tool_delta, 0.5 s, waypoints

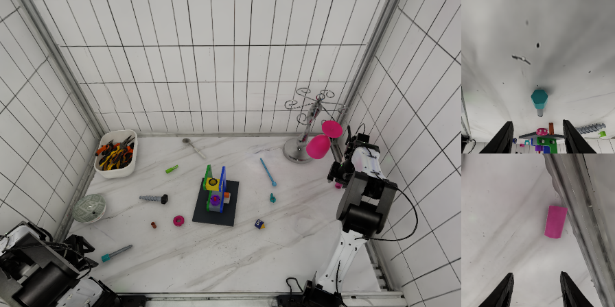R 413 816 540, 1 98 18, 90 7 -44, 52. L -462 831 264, 38 90 20, -48 1 88, 50. Camera 893, -1 76 65, 100 1 0

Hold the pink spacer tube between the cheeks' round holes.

R535514507493502511501 L500500500500500500499
